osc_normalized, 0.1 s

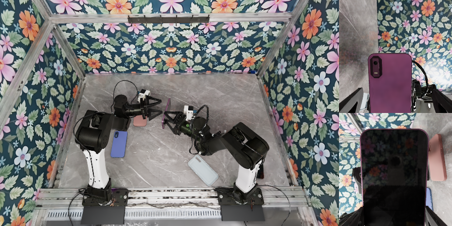R 336 23 156, 54 84 -6, -5 -3 -100, 71. L 391 62 165, 12 -99 0, 2 0 100, 94. Camera -121 10 970, 51 0 -86, -1 -100 -1

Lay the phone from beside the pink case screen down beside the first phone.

[0.000, 0.000, 0.000, 0.000, 0.000, 0.000, -0.16, 0.000, 0.000, 0.000, 0.000, 0.000, 0.000, -0.99]
